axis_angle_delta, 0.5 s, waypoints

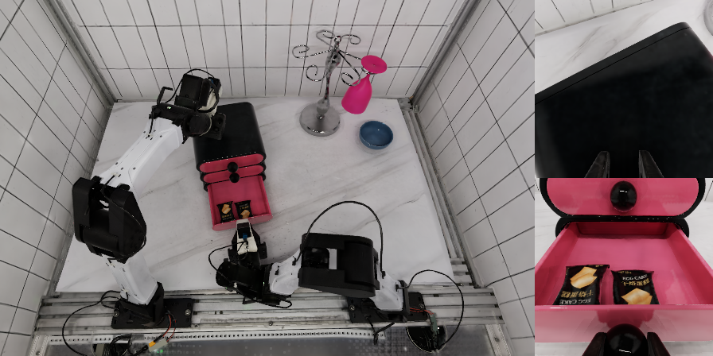R 216 72 38, 96 15 -25, 16 -99 1, 30. L 469 148 201, 60 -20 -78, -31 -95 0, 23. Camera -109 22 884, 50 -2 -86, -3 -100 1

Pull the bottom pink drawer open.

right position: -2.4 -0.3 0.1; rotation: -0.31 0.85 0.43 1.3; gripper: 2.5
left position: -0.5 0.1 -2.4; rotation: 0.28 0.95 -0.13 3.7; gripper: 2.2
